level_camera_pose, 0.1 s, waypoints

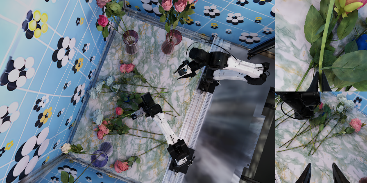R 236 976 159, -67 65 -36, -48 -1 87, 35. L 23 1160 -47, -39 92 -5, -49 -16 86, 4. Camera 1210, 0 100 6, 100 0 0
R559744290433565464452499587035 L506790238461592495451484586004

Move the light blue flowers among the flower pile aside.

R559744290433565464451499587036 L502782230454588491451483586000
